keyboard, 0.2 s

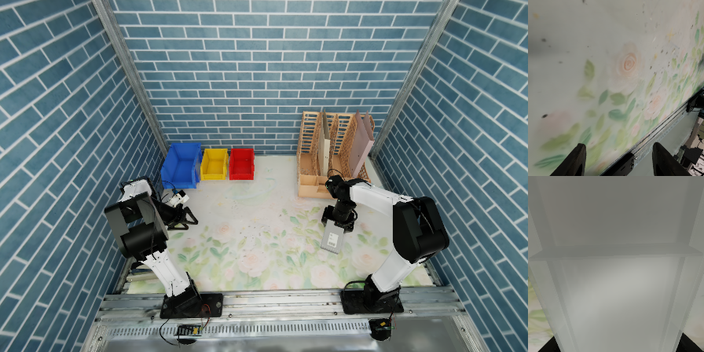R 297 799 433, 2 100 -5, 92 -3 -40, 69. L -274 745 413, 64 77 0, 77 -64 2, 53. Camera 848, 1 75 67, 100 -1 0

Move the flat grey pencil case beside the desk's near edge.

R> d22 r1 s3 q2 x6 L> x1
